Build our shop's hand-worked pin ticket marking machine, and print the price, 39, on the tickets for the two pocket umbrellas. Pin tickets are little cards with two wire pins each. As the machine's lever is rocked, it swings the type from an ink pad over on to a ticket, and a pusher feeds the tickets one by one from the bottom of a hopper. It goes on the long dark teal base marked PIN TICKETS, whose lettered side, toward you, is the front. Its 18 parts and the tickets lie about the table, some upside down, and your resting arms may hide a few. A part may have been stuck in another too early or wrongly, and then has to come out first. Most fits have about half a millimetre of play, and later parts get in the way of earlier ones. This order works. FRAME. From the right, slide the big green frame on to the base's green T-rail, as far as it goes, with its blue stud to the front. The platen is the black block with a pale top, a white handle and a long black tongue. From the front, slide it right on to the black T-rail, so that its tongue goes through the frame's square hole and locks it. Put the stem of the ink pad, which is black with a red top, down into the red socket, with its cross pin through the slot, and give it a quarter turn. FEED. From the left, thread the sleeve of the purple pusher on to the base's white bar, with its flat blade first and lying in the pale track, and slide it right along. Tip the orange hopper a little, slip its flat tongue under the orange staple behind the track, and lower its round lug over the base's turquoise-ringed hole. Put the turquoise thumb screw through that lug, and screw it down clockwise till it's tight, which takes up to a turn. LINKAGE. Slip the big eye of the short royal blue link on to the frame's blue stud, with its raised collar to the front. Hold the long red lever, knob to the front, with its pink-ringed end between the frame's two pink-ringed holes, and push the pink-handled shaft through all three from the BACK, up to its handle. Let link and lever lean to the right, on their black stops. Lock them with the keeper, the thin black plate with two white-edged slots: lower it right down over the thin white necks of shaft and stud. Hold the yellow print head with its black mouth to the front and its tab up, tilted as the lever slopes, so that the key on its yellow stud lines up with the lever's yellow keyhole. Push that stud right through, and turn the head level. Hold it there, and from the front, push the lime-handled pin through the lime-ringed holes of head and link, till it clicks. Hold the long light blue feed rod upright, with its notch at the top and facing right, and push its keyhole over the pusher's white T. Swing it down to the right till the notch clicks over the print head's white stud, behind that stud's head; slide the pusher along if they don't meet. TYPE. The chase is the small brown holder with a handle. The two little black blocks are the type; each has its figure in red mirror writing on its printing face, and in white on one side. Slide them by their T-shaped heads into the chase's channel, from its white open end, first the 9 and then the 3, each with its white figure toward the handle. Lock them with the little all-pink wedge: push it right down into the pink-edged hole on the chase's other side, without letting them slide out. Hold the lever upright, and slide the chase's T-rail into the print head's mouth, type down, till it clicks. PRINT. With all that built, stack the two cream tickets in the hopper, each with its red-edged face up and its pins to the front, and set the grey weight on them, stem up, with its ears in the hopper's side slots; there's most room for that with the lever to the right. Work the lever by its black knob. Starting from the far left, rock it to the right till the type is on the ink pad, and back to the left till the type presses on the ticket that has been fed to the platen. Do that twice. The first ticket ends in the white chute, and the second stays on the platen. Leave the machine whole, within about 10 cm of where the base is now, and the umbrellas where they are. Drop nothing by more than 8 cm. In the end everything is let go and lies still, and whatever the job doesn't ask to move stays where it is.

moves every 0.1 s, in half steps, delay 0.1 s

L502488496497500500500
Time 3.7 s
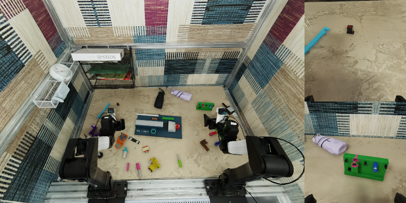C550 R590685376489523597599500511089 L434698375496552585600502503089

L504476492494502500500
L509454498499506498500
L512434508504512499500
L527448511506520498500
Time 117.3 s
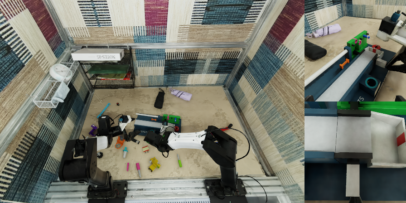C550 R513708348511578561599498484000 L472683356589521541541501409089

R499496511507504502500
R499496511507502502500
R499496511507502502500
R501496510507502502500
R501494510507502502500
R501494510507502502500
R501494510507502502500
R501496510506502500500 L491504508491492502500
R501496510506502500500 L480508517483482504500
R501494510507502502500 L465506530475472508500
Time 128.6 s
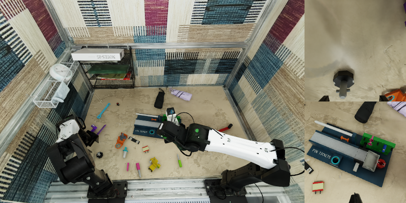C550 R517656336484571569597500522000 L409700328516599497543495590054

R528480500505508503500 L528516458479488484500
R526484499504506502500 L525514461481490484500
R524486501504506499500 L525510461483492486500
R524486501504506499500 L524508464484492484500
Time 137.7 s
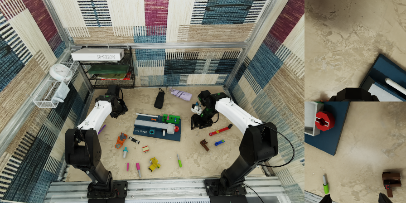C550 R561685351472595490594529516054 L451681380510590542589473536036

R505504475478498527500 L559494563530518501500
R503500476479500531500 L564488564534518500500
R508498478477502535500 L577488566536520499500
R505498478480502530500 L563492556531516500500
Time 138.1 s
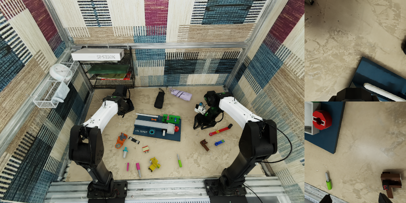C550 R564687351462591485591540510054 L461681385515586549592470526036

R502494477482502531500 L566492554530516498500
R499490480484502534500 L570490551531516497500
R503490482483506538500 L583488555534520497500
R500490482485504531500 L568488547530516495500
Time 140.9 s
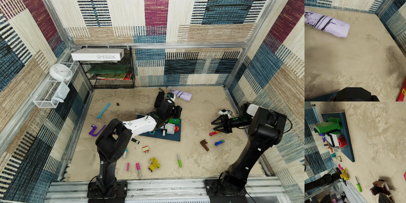C550 R589693357412547506544586473054 L539677379563545564577453457036

R479496484484504521500 L568482484527512480500
R479490484486504520500 L568486484527512477500
R479490484486506520500 L577492477531512474500
R480490483484506519500 L561492482526510478500
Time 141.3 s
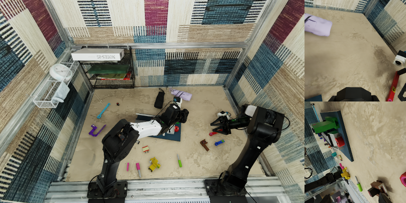C550 R589696357411545505542586471054 L549680374569538561572452450036

R481488484486504517500 L557496478526510478500
R481486487489504517500 L554494478526510475500
R481484487489504517500 L560502472528510474500
R484484487489504517500 L549500477523508478500
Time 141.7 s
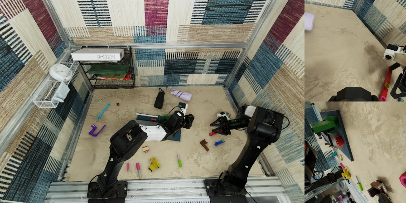C550 R588696357411545504541586470054 L557686369574533559566451444036

R484482487489504517500 L545504467523510478500
R484484487489504515500 L543500467523510478500
R487486490491504511500 L544504463523510475500
R492490494495502507500 L542512459522510479500
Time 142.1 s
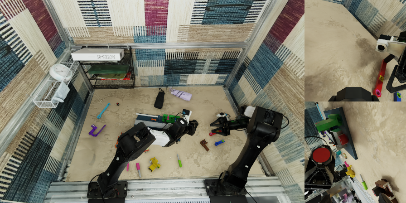C550 R587695355408539504535587466054 L564693362578528555561450439036

R497494497 L533508462520510480500
L524498472519508482500
L517482486517504480500
L519478494517504480500
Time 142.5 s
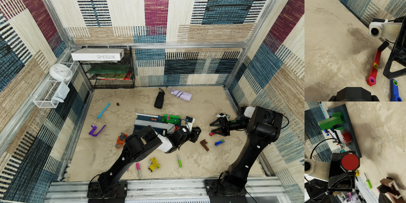C550 R586694355407537505534587465054 L568700355581527552558450435036

L521480498517504483500
L524484498516502484500
L527480501516502484500
L528466502516502481500
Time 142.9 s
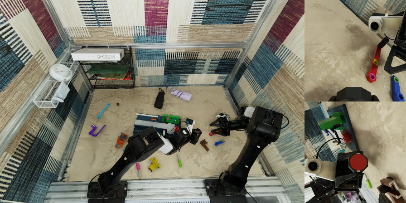C550 R586694355407537504533587465054 L569704354582527551557450435036

L526458509517502480500
L526454515517500480500
L525456518516500481500
L520460514516500484500
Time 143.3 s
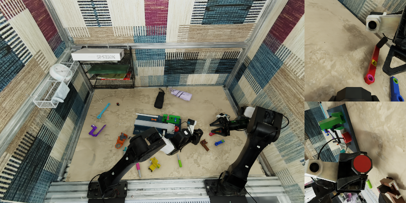C550 R586694355407537504533587465054 L572703355582524551556450434036

L515464511514500486500
L509468508514500486500
L509470508512500487500
L509470508512500487500
L509470508512500487500
L509470508512500487500
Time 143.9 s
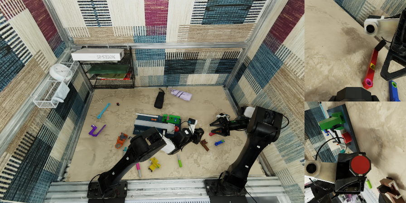C550 R586694355407537505534587465054 L573703355583523551555450433036

L508468506512500487500
L505470506509500489500
L504474505508500491500
L503484503503500495500
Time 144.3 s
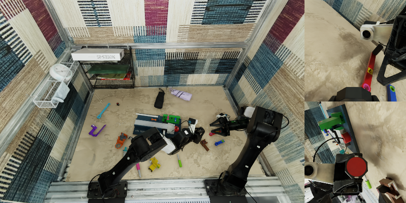C550 R586694355408538504534587465054 L574700356584517552553451431036

L501492502
hold
L497504500
L497504500
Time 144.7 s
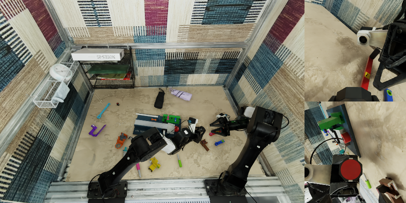C550 R586694355408538504534587465054 L574698356584515552552451430036

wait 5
L499504498
hold
R488502508 L499504498
R478506514498502501500
R467508517 L499504498
R461508519 L499504498
R463506521503506503500
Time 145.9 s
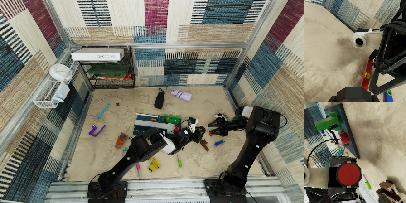C550 R582697355408538502535586464054 L574698356584515552552451430036

R468502521505506503500
R477498519505506503500
R480496520505506503500
R480494517505506503500
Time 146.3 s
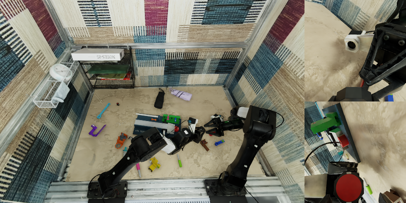C550 R579699356408538502535586463054 L574699356584516552553451431036

R479494512505504503500
R480492514505504503500
R481492511505504503500
R479492510504504505500
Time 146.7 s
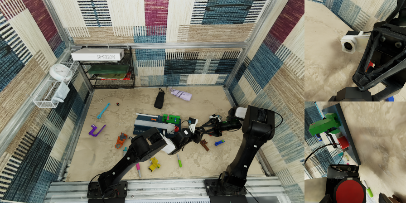C550 R576699356408538503535586463054 L574699356584516552553451431036

R482492510504504505500
R486490512505504503500
R492490512505504503500
R495488512505504503500
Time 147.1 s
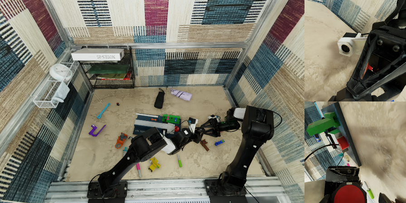C550 R574700356408538503535586463054 L574699356584516552553451431036

R495488512505502503500
R495486512505502503495
R495488510504502502495
R498490510504502502490
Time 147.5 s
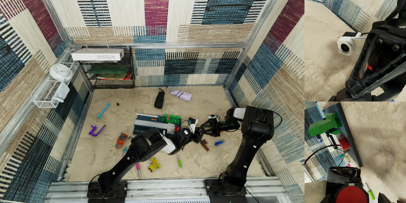C550 R574699357407537504534587463050 L574699356584516552553451431036

R500494506503502500490
R501498504500500500490
R501500502500500500495
hold
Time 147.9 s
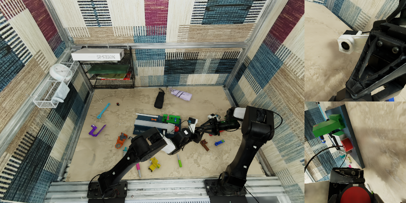C550 R574699357407537505533587464038 L573699356583515553553451431036

hold
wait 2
R500498500500500500495
R500500500500500500495
hold
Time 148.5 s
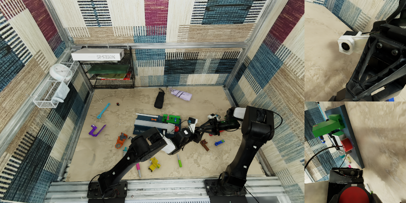C550 R574699357407537505533587464036 L573699356583515553553451431036

hold
hold
R500498500498500501505
hold
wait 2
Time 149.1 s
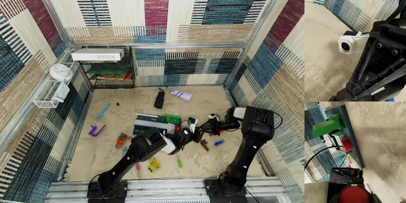C550 R574698357407537504533587464036 L573698356583515553553451431036

hold
hold
hold
L502504499
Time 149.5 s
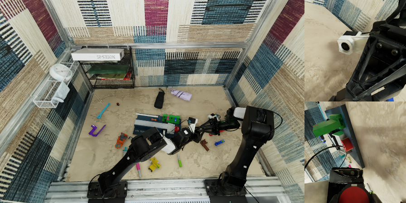C550 R574698357407537504533587464036 L573698356583515553553450431036

L502504499
L502504499
L502504499
L502504499
L500504500
L500504500
L500504500
L502504499
L502504499
L500504500
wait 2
L502502499500502500518
L502502499500500500518
L500498500502500499512
R502506499 L498484507505496493500
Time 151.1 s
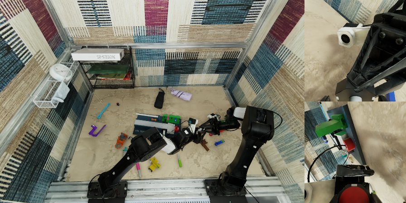C550 R573697358407536505532588464036 L574701355584520550553451431052

R502508499 L499480508506496492500
R502508499 L499480508506496492500
R502508499 L499482508505496493500
R502508499 L500486506505496493500
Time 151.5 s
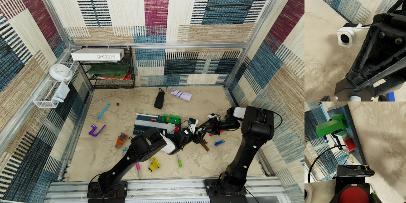C550 R573697358407536505531588464036 L574700355584518551552450430052

R502508499 L498492504
R502508499 L498496504
R502506499 L497502503
R500506497 L498506501
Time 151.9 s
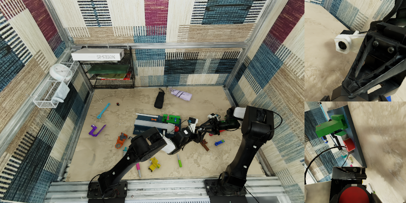C550 R574698358407536505532588464036 L574698356584514552551450430052

R500504497 L497508500
L499508498
L499508498
L499508498
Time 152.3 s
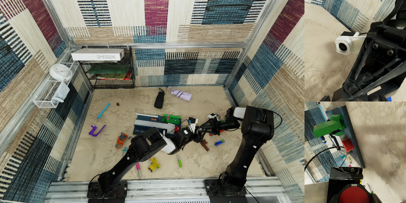C550 R574698358407537505533587464036 L574698356584514552552450430052

L499508498
L499508498
L499508498
L485498492500500500500
L476492484502500499500
L475484482
L480460486504500492500
L485438489507500486500
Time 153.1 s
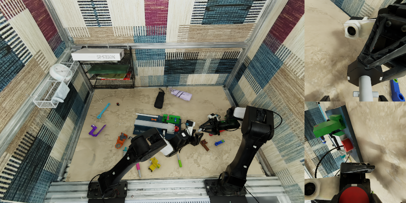C550 R574698358407537504533587464036 L569704353583520552554451431052

L485438489505500488500
L489438491505500488500
L492438494505500488500
L492440494505500488500
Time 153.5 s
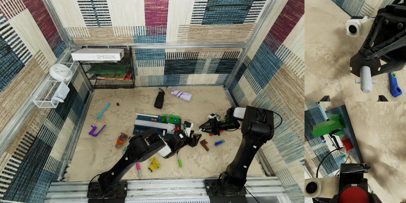C550 R574698358407537504533587464036 L566703352583520552554451431052

L491442492507500489500
L494444492507500489500
L499444496507500489500
L504444499505500488500
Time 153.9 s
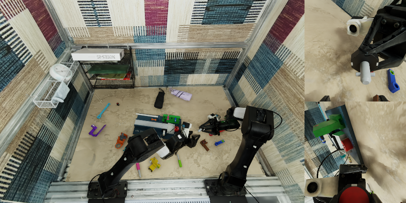C550 R574698358407537504533587464036 L564703350583520552554451432052

L504446499505500488500
L504446499504500489500
L504448499505500490500
L507452499505500490500
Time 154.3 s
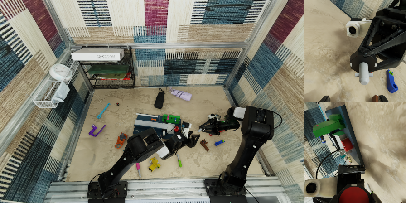C550 R574698358407537504533587464036 L563700350584517552553451431052

L506470498502500493500
L503494497
L502506499
L500508500
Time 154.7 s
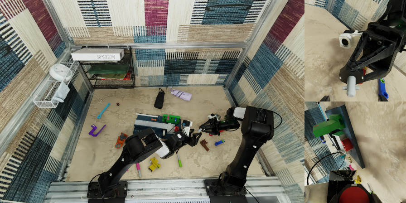C550 R574698358407537504533587464036 L564695350584513552552451430052

L500506500
L500506500
L500506500
L500506500
L500506500
L500506500
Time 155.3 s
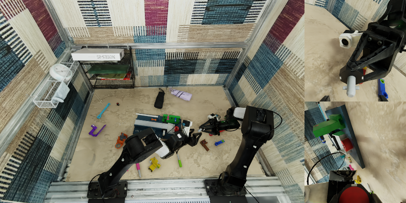C550 R574698358407537504533587464036 L564695350584514552552450430052

L500506500
L487496506504506507500
L473488512509510514500
L451472520511512517500
L434450530515512518500
L431444533516512516500
R497498500506496498500 L432446521517514514500
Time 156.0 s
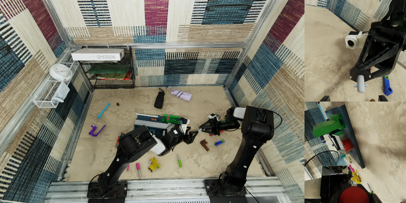C550 R574698358407537504533587464036 L556689355584517551553457427052

R496500501509494495500 L432460510517516517500
R493500501513490494500 L427470504517518520500
R494500502513490494500 L446480501513514515500
R493496504519488492500 L443478498514514514500
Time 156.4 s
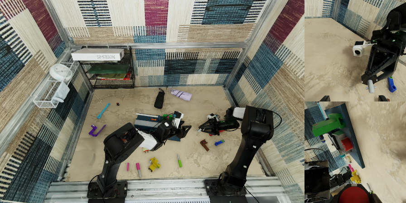C550 R573699357407537503534588466036 L545682358585518549552465422052

R491494505524486488500 L437478493516516513500
R487490506530482485500 L420476492517516514500
R491488508528484487500 L436476496515514511500
R491482508532484486500 L438484489516516510500
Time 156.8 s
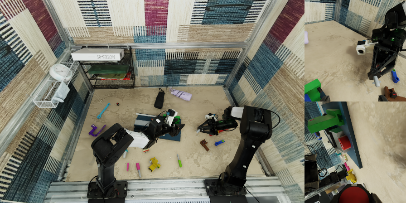C550 R570699357408540499538588473036 L534677359586519548551473419052

R491480511535482486500 L434502480517518511500
R486478512540478485500 L414516479519516513500
R491480511534482487500 L437510485516514510500
R490480513535484486500 L444506480518514509500
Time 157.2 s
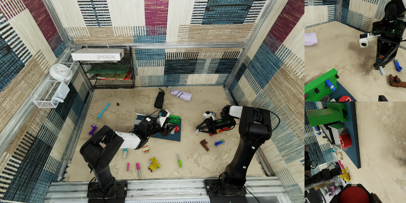C550 R567698356410543496544589485036 L522679357586521546550481415052

R493478516538482486500 L446512473519516507500
R489474517542480485500 L426524468519516507500
R492476515537484487500 L444514477518514506500
R491474518538482486500 L448508473521514503500
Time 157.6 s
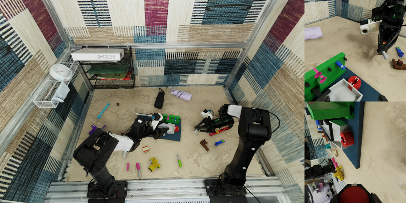C550 R565697356412548494548588497036 L512684354587525544548486413052

R489474517541480486500 L448504466523516502500
R486474517542478485500 L441510464520514502500
R481468521550474484500 L441512464518512503500
R479464525555472485500 L448508463518512503500
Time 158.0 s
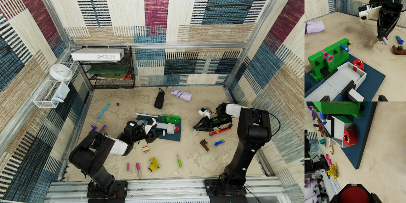C550 R562696356415552491551585512036 L503688350587525542546492411053

R476462528561470485500 L460504465517512501500
R475462529562470484500 L471500472516510500500
R475466529565468484500 L487494482513510500500
R475470532565468484500 L492490488512508498500
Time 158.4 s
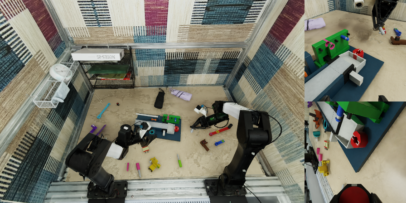C550 R557693356420559490552577537036 L497690346588525541544495410053

R473476533566468486500 L496488493509508498500
R472480535566470486500 L498490494509506498500
R472484535565470487500 L498492494506506498500
R472488532565470487500 L498492494506504498500
